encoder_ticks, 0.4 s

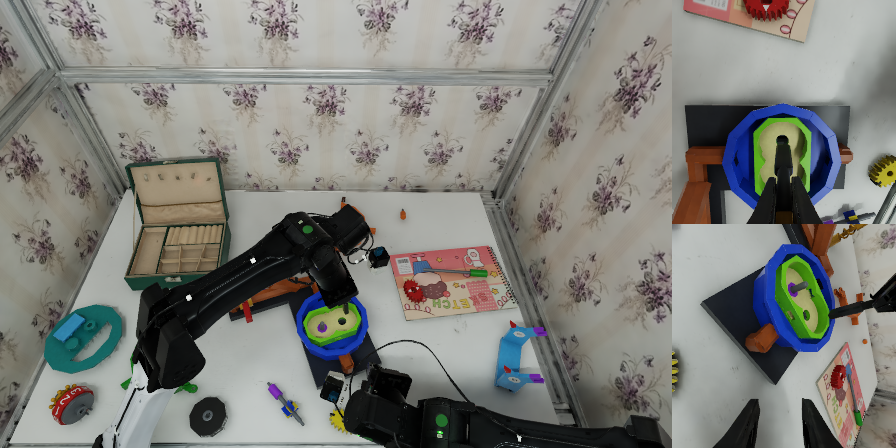R joints 75 47 28 -39 40 -13, 150 -139 111, 73 24 -64, 68 -30 66, 30. L joints -51 128 128 -73 7 17, 300 -92 153, 10 -29 -95, -93 -36 2, 9. Camera -113 -62 867, 65 -1 -76, 0 -100 2
2902,2585,2364,1599,2500,1895,30,1469,3505,3504,1217,2122,2239,9

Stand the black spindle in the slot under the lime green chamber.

2919,2600,2356,1615,2568,1937,31,1464,3536,3537,1177,2101,2247,0
